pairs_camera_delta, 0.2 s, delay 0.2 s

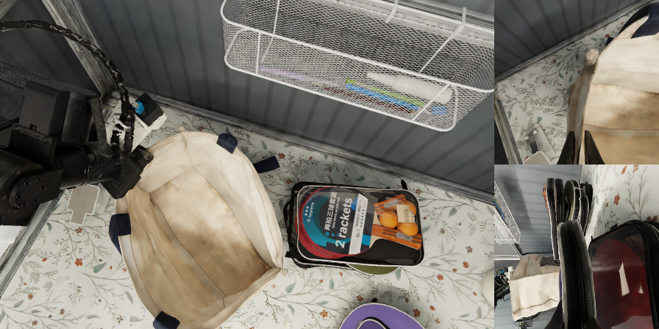R 329 427 586, -24 -81 54, 13 52 84, 11. L -176 -14 543, 34 -10 93, 70 69 -18, 8. Camera 779, 3 -40 -92

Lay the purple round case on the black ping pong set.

R: position x=-2 y=+5 z=+6 rotation rx=+1.1 ry=-1.0 rz=-0.6 grip=-11 | L: position x=-5 y=+5 z=+23 rotation rx=-3.2 ry=+2.6 rz=+0.9 grip=-8
